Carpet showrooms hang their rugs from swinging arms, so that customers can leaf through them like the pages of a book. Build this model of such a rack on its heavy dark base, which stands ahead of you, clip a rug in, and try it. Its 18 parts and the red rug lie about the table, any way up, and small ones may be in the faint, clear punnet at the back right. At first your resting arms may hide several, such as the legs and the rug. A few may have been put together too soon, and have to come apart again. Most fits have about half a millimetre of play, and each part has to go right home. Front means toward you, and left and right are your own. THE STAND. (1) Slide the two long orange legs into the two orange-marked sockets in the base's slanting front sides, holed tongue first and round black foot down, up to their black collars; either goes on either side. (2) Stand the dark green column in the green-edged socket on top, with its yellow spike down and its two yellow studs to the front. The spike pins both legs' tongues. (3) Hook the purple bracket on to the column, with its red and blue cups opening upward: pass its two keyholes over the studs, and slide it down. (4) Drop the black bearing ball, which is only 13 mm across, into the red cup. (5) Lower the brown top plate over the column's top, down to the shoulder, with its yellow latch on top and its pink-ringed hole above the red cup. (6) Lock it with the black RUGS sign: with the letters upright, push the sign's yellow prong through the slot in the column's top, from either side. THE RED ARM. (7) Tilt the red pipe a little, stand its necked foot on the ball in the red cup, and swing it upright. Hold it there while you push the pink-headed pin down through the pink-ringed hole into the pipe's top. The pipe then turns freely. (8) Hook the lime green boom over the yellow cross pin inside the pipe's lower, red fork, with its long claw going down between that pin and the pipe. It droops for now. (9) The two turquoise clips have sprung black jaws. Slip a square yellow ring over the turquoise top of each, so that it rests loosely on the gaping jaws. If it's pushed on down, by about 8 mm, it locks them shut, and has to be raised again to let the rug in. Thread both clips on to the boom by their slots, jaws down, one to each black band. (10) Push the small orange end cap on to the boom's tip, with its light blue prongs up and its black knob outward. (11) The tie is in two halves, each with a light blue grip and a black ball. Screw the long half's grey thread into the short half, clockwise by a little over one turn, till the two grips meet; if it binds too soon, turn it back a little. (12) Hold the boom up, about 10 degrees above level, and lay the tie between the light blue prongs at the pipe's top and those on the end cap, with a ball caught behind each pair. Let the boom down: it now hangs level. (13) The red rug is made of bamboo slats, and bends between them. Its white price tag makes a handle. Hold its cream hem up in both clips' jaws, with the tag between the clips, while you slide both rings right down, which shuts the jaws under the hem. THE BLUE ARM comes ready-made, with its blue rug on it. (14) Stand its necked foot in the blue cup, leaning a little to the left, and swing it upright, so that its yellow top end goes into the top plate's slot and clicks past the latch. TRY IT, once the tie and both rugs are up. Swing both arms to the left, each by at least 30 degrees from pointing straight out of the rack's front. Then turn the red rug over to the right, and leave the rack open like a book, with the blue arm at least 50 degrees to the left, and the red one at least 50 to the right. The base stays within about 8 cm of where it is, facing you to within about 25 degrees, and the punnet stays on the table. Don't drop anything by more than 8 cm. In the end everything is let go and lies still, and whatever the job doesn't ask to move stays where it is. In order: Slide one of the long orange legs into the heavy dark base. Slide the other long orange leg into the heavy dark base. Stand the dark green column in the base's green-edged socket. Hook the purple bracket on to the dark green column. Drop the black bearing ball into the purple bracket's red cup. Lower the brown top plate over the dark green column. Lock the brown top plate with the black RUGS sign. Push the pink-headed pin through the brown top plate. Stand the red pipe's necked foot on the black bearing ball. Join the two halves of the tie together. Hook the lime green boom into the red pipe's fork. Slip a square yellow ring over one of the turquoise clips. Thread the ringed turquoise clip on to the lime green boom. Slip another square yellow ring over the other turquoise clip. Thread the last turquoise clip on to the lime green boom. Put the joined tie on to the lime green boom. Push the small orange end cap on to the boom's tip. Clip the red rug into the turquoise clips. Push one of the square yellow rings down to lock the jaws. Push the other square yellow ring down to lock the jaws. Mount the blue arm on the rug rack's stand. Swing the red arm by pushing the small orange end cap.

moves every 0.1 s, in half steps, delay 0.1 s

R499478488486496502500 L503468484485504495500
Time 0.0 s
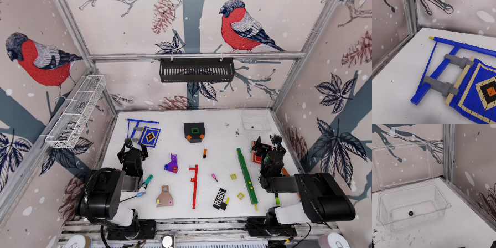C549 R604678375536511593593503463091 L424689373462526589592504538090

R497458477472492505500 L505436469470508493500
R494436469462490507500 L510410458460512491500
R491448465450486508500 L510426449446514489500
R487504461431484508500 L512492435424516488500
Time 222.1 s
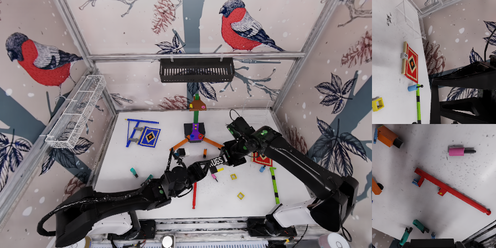C549 R538669341461591514535529411033 L521662335574518565538409483022

R510496511506502496490 L488504488
R511498509507502494490 L489508491
R511498509504504495490 L486506487
R509498509504504495490 L484502486
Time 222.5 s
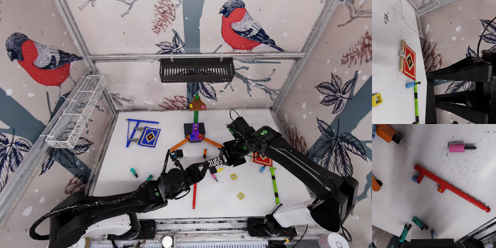C549 R537669341460591514536529411033 L519661332575518564537409482022

R507498508503504497490 L486500487
R506498505 L485504489
R505498502 L490506493
L495508498
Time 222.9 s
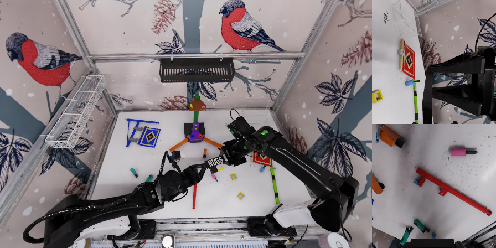C549 R538668341461591516535530412033 L516660330575517564537409482022

L498508499
L500508500
L500506500
L500506500
L500504500
hold
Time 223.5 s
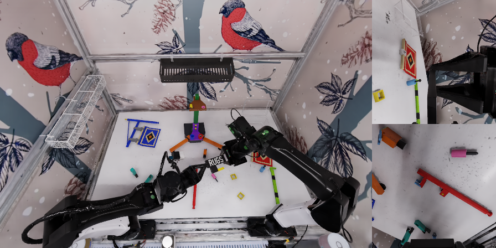C549 R539668342461591516535531412033 L516660330575518564537409482022

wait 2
L518506515
L530508527
L533504530
L534480531503502493500
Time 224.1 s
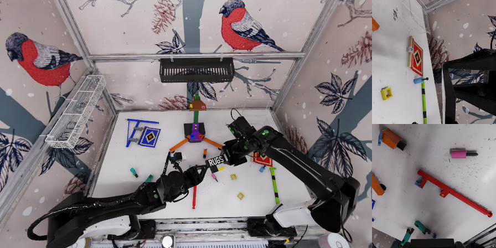C549 R540668342463591517534531411033 L518666331573523564541410485022

R490498493 L533466528505502489500
R485498489498494505490 L534464526505502489500
R479498484494492508490 L533462524508502488500
R472496479492490512490 L529458518508504486500
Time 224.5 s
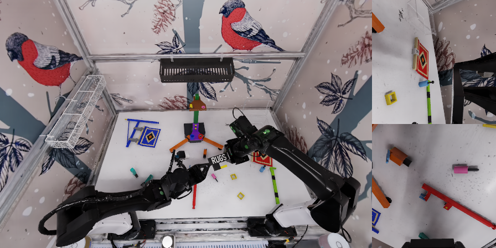C549 R543669345469592522532532411033 L521668335572525564543411487022

R467496476492488514490 L529456518508504486500
R461494474491486516490 L531454518508504486500
R460494473490486517490 L532454521508504486500
R457494470487486518490 L534454522508504486500
